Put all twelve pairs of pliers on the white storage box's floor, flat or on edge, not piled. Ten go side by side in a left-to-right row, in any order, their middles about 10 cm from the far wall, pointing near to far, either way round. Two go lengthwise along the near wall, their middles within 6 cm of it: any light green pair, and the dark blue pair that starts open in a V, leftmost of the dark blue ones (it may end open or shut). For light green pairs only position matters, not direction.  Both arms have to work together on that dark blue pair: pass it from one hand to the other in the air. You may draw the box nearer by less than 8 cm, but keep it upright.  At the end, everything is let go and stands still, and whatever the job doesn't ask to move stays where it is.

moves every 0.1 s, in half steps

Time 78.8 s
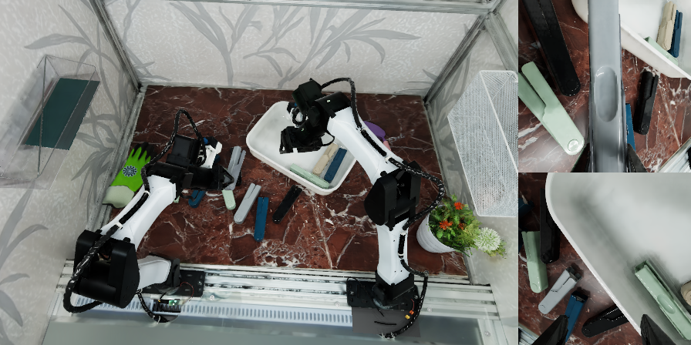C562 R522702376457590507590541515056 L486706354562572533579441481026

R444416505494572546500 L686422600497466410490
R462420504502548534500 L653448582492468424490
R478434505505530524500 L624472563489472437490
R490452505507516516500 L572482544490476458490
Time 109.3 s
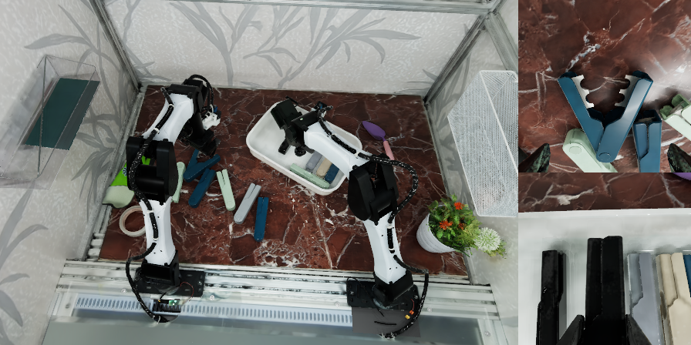C562 R545716401527579554581511443030 L454718385500600500586500448094

R483482515509496510490
R483482515509496510490
R485484513508498508490
R490484509506498506490
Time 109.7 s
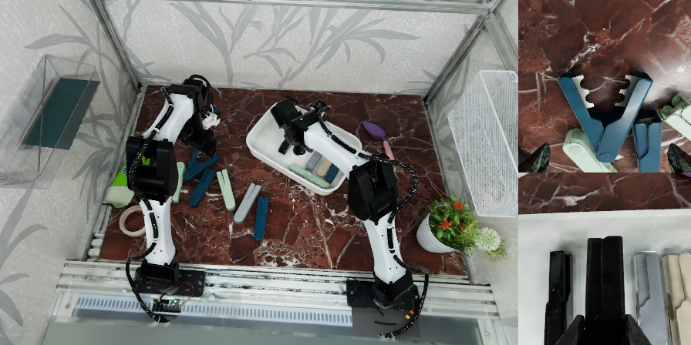C562 R544716403525579556581514444030 L454718385500600500586500448094

R494486506504500504490
R496486502
R498488502
R498488502
R498488502
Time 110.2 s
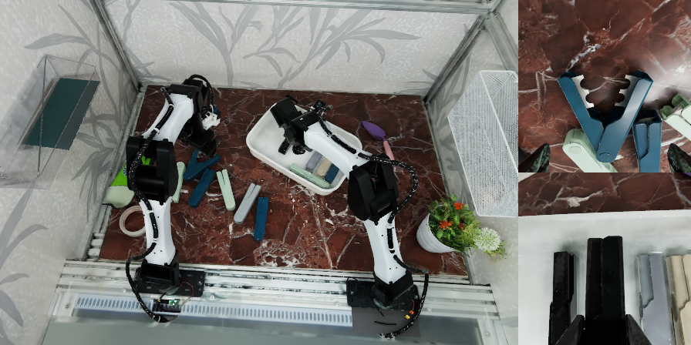C562 R543716403524579557581516444030 L454718385500600500586500448094

R498488500
R500492498
R500496496
R502496496
R500496498
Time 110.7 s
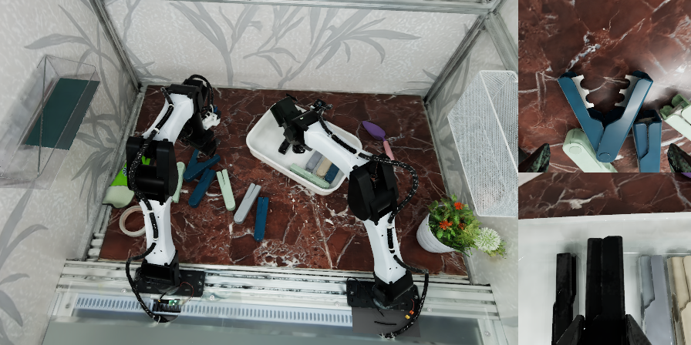C562 R543715403524578557581516444030 L454718385500600500586500448094

R500496498
R500496498
R500496500
R500496500
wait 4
R498506502 L500510506504500500500
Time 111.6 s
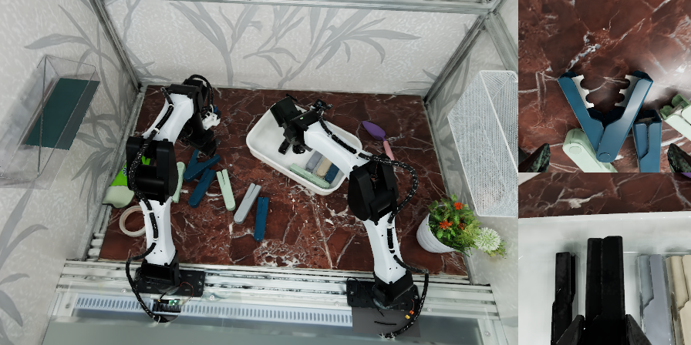C562 R543715403524579557581516444030 L454718385500600500586500448094

R494518504498498500490 L501518512506502500500
R492544508494498498490 L501536512506502500500
R491572511492498496490 L501544512506500500500
R490592509488498495490 L500540508
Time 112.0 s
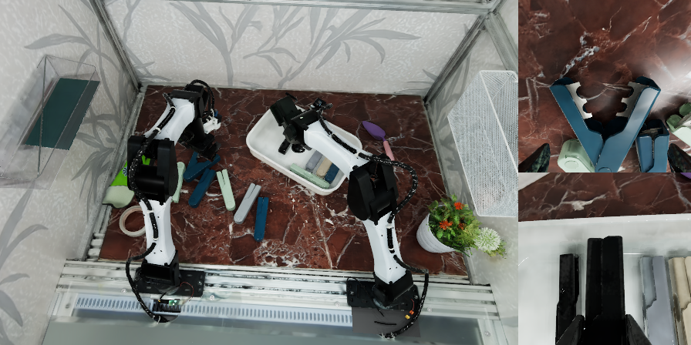C562 R542715404523578558581517444030 L454724385500600500586500448094

R494614504483498491490 L502530506
R498608500483498491490 L503516510504500500500
R498586500488498495490 L500506508
R496560502492498496490 L500502508
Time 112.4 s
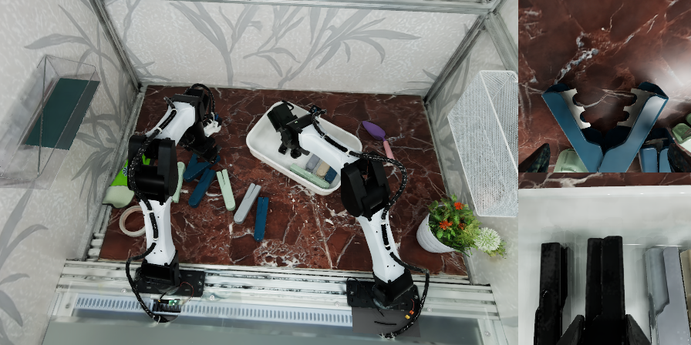C562 R542724404526580554582512444030 L454727385500600501586500448094

R498550500494500496490 L500500508
R498550498492500496490 L500506508
R498552498490500495490 L501510510504500500500
R486550505490498495490 L501530510
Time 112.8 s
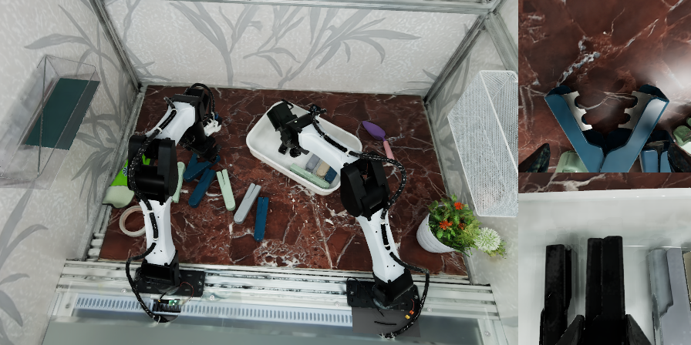C562 R541724405525580555582513444030 L454727386501600502586501448094

R476552509488498493490 L500548508
R474554509488498495490 L500550502
R478556505488500495490 L500546502498500500500
R494558494488500493490 L500536502
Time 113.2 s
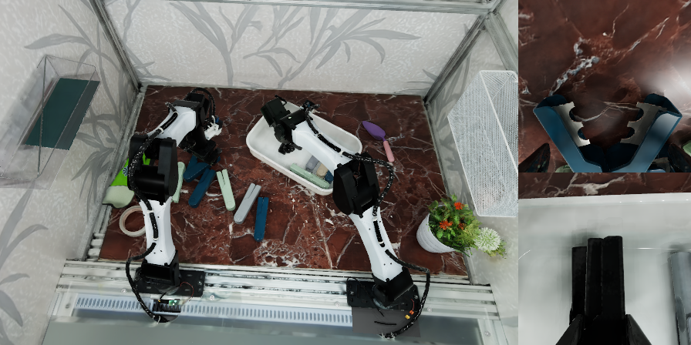C562 R536723409524580556582515445030 L454731386501600504586501448094

R502558494488500493490 L500528500
R505558490488500493490 L500526498494500500493
R506556492488500493490 L500526496494500500493
R506556494490500493490 L500524496494500500500
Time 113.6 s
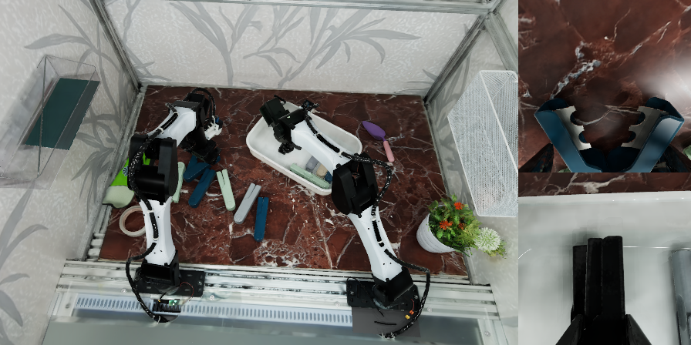C562 R536723409524580555582514444030 L454732386501600504586501448088

R506556494490500495490 L500524496494500500500
R506552492490500495490 L500522496494500500500
R506544492492500494490 L500514496
R506544492492500494514 L500504498498500500460
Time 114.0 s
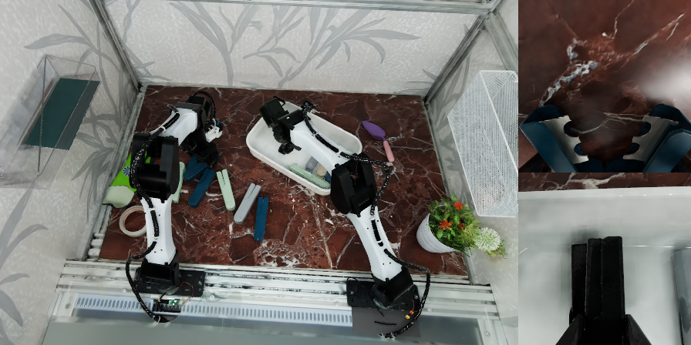C562 R536725409525580555582513444031 L454735386501600501586500448079

R506544492492500494500 L500498500500500500460
R506532492492500496500 L500498500500500500460
R504502494496500500491 L500498500500500500470
R504464492500500504491 L500498500500500500479
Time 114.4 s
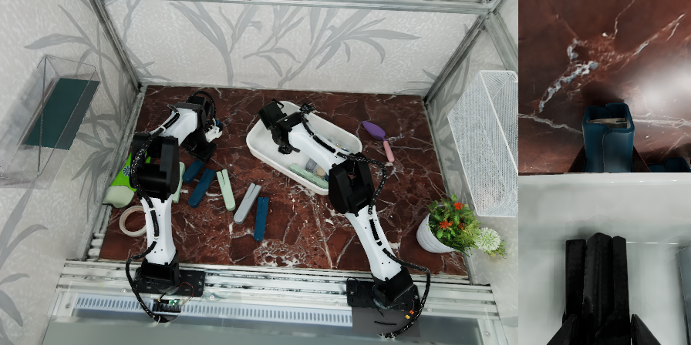C562 R536728409526580554582511444040 L454735386500600501586500448029

R502426494507500510494 L500498500500500500490
R495392482507494518495 L500498496498500500491
R488358471509488526495 L498498494496500500491
R470322431502468544517 L497472488494500500490
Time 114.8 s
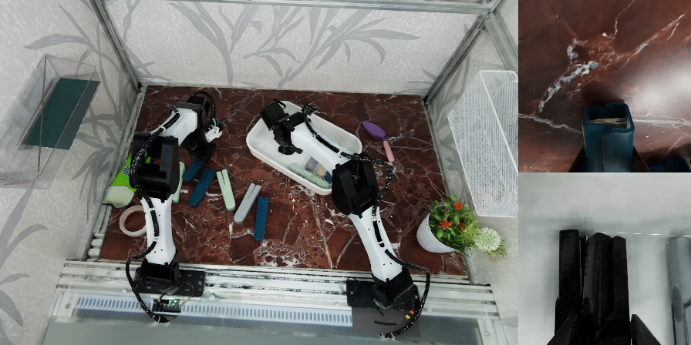C562 R536725404522583551583512445042 L454735386500600501586500448029

R449296403499450560517 L497448484492500502490
R429302372488432573511 L497404484
R414320356480418579500 L499370488
R412368359474414574500 L527360489499492486490
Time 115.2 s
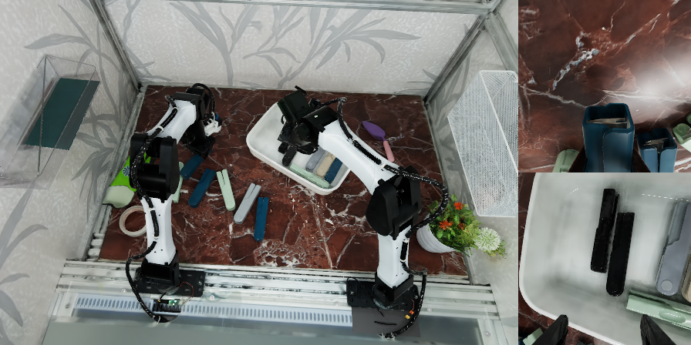C562 R527700385480588544587536467055 L454725386500600498586499449029

R420406360469416566500 L555358485498486472490
R438438391477432549500 L613372484489470443490
R458450422486450537500 L663384485482460419490
R478448455497470526500 L706406491476456397490
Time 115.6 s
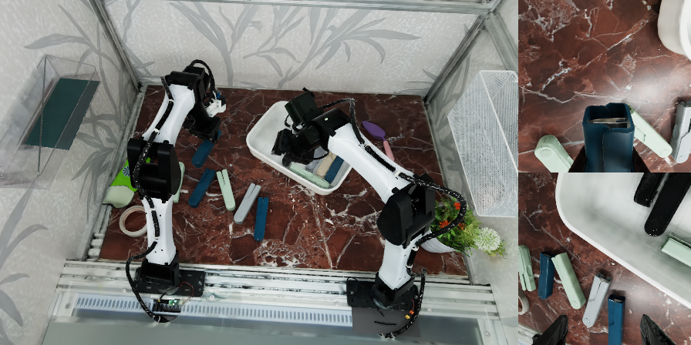C562 R517698370453586519585550485055 L469706388524597501589478459029

R491442474505482520500 L724434496470456385490
R497440486511490515500 L724456496468462384490
R503442490513492513500 L720460502474466381490
R506442494513494511500 L680464496479470399490
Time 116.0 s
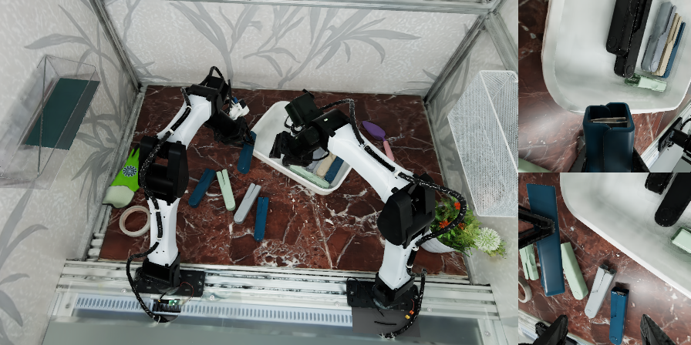C562 R516698368450585515585552487055 L500710384566575493574434488029

R504438496513494511500 L644446496489474414490
R502440498513496511500 L590426505499482440490
R500454498511498509500 L552422507504490458490
R498472500506498506500 L527424513506494472490
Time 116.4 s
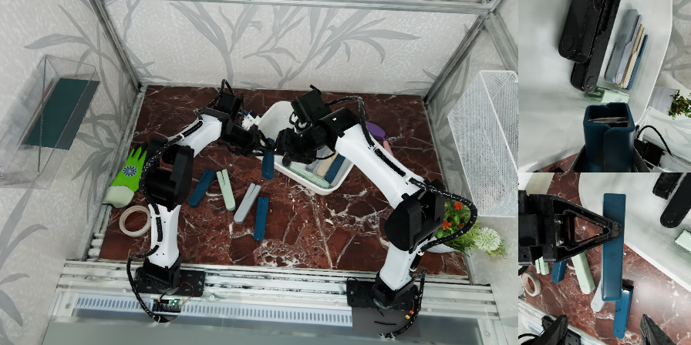C562 R516691367446582518582556491055 L513711381581558496558419502029

R498490502 L514436505507498480490
R498502506 L510442501509500483490
R498504506 L510444499509502485490
R498502506 L508444500511504485490
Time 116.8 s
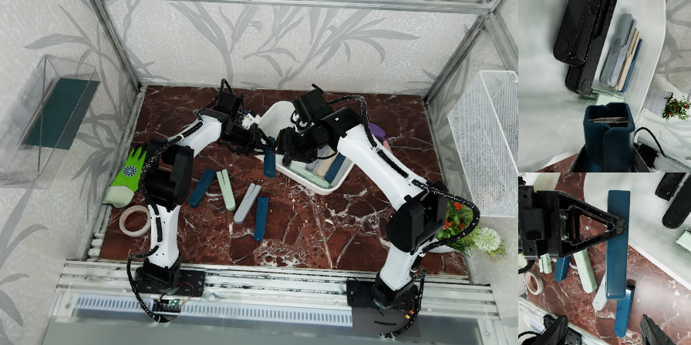C562 R516690367445582518582557492055 L514710382582557496557418505029

R498504504 L508444500511504485490
R498504504 L508450500511504487490
R498508502 L504466500508502492490
R498508502 L502488500
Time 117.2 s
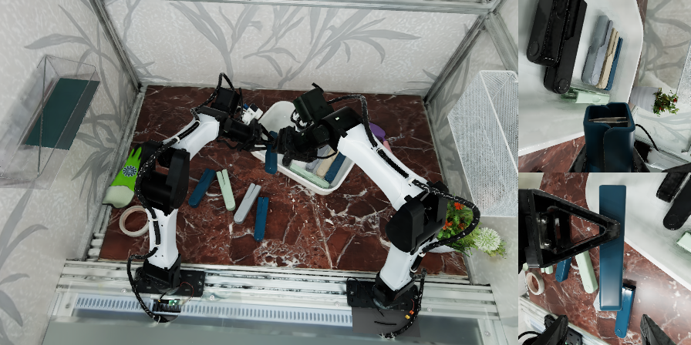C562 R516689367445581519582557492055 L515702382586551498551414499029

R498508502 L500504500
R498508502 L498510500
R498506502 L498510500
L498510500
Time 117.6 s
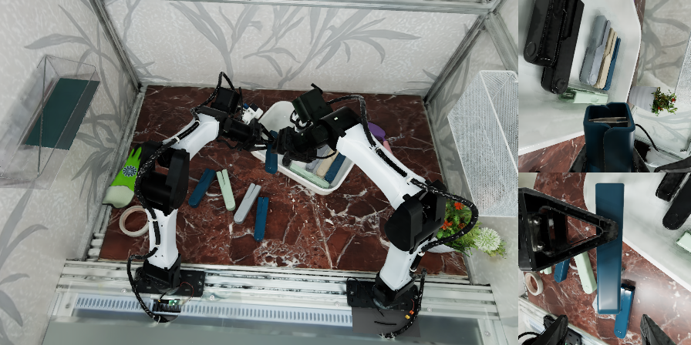C562 R516690367445582518582557492055 L515702382586551498551414499029

L498510500
L498508502
L498508502
L498508502
L498508502
L498506502
L498506502
L498506502
L500506502
L500506500
L500506500
L500506500
R506508500500490494500 L483506487
R512516497497480486500 L465506474496500502490
R515532511503452476460 L431504450
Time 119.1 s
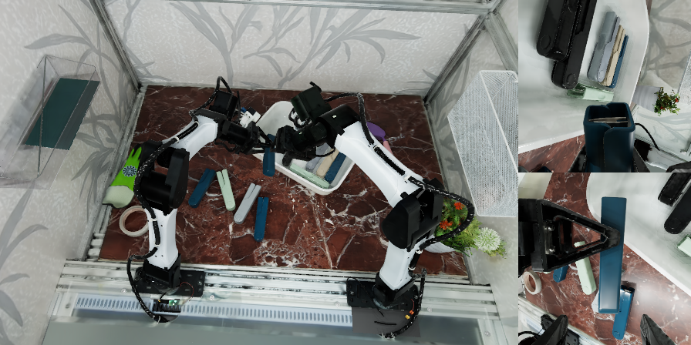C562 R515690369446582517583555497046 L512707380585553497553415503029

R521548521506428468460 L408484433
R522572535518408463463 L423462440510502495490
R522590537526394461483 L452450457516506491490
R522604533534390464500 L487456473516508491490
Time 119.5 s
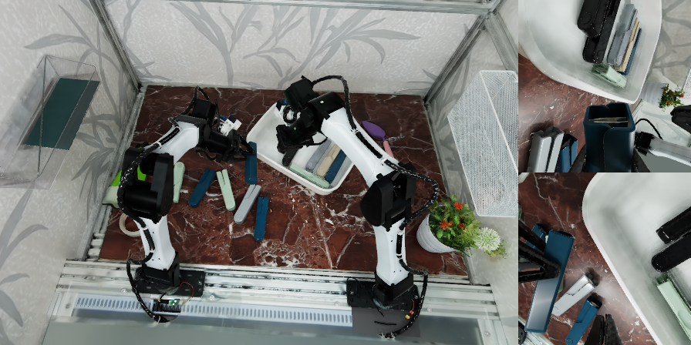C562 R515700377455589506584541536000 L499706374584554499554416505029

R520610537540388468500 L501470478512508491490
R521596527535406476500 L505474482508508494490
R519586521527424481500 L507470484508506494490
R516564507515450487500 L507466488508506494490
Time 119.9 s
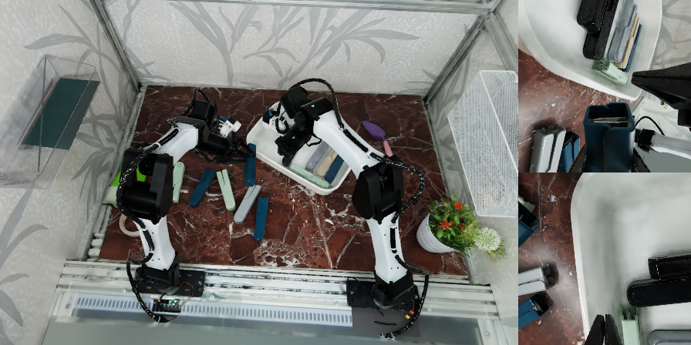C562 R517714381462593503564524573000 L499707373584554499554416503029

R514544499507468490500 L509466487508506494490
R514528493502482494500 L507470488506504494490
R512520491498490496500 L504478492504504496490
R511520487494494496500 L502490496
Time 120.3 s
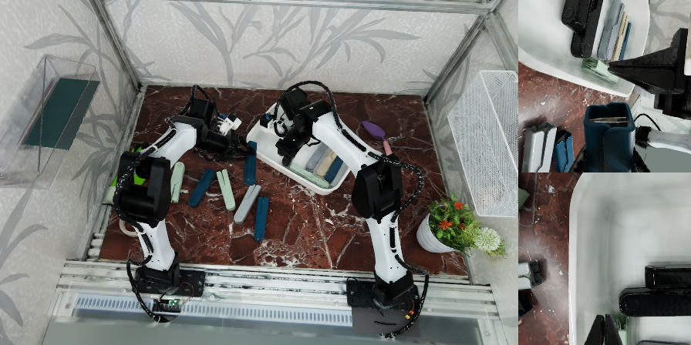C562 R517716382463593504557519580000 L499703372586551499551414499029

R513518487494496496500
R511518487494496496500
R511520487492498496500 L502502502
R509516487494498496500 L502502504
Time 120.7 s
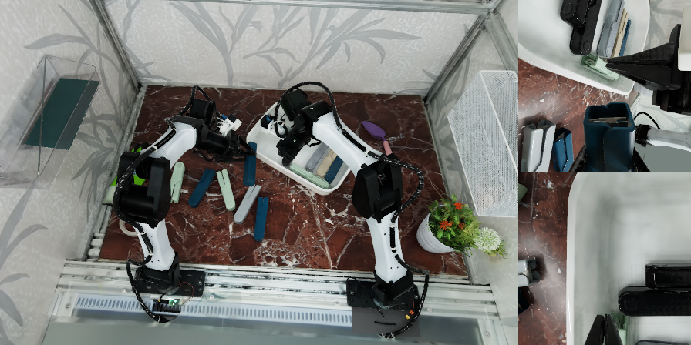C562 R518717381464593503556519580000 L499702371586551498551414500029

R507512490494498496500 L502502504
R505510490494498498500 L502502504
R502506492 L502502504
R502502494 L500502504
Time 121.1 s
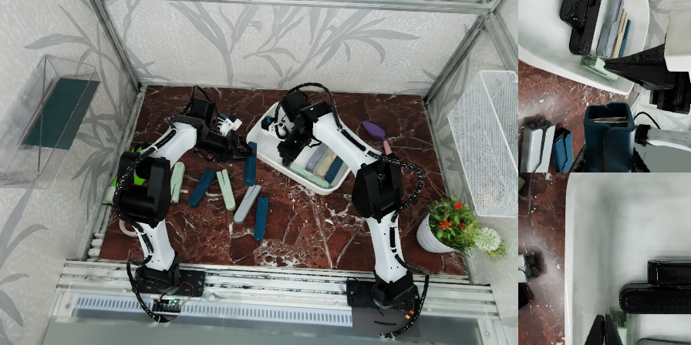C562 R519718380465594501556520581000 L499702371586551498551414499029

R500502496 L500504504
R498500496 L500504502
L500506502
L500506502
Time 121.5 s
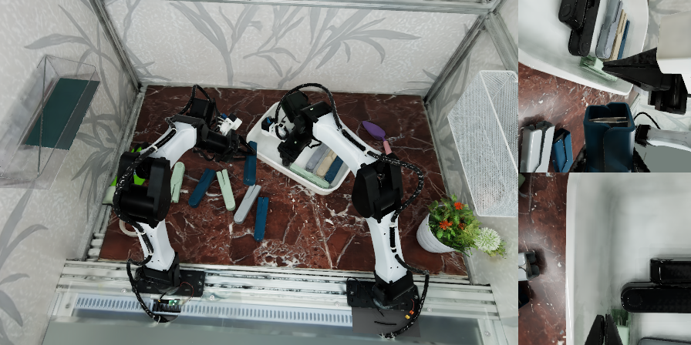C562 R519718380465594500556521580000 L499702372586551498551414499029

L500506502
L500506502
hold
hold
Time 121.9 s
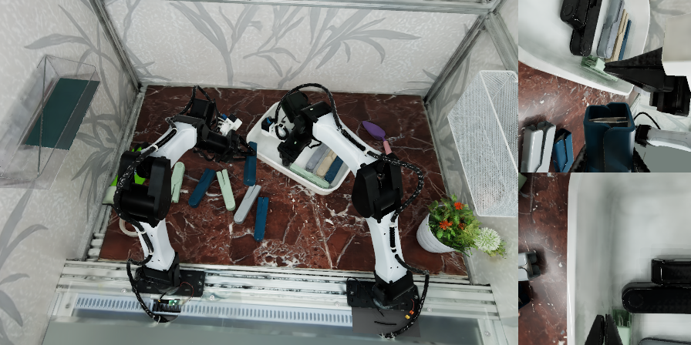C562 R519718380465594500556521580000 L499703372586551498551414500029

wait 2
R500506502
R498516502500502498500
R498538504496502496500
R498562504492502494500
R500572504490502493500
R498566504492502492500
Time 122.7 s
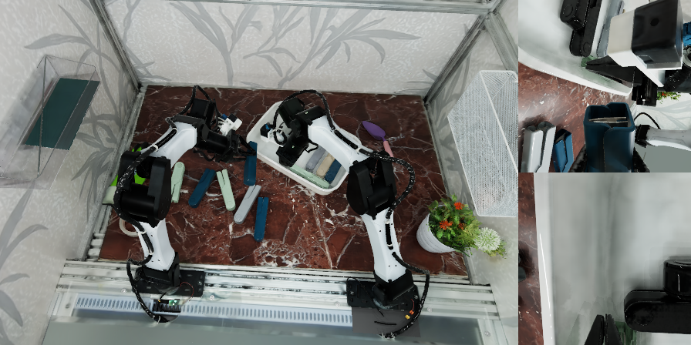C562 R519728379468595494556524579000 L499703372586551498551414499029

R498538506
R497518510
R495500512
R496498508
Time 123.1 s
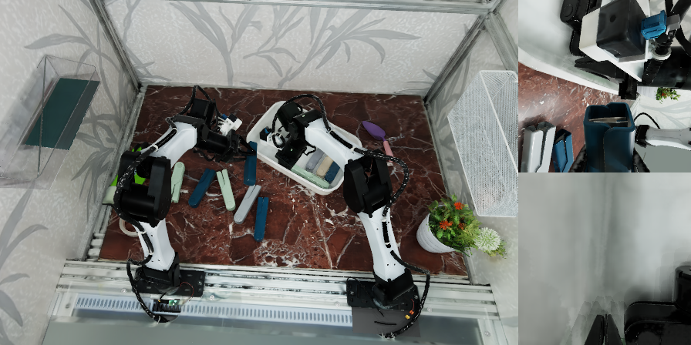C562 R519732379469595492557525579000 L499703372586551498551414499029

R500498506502502498500
R502500504
R509500514
R513498523
